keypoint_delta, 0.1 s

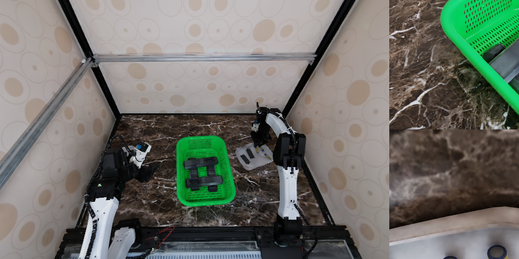R 376 847 600, 0 100 -7, 100 0 7, 22. L -185 655 373, 44 57 69, 84 1 -54, 74. Camera 881, 1 76 65, 100 -1 0

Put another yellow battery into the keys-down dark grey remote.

R501509501495500498504500498 L500500500504500498496500502
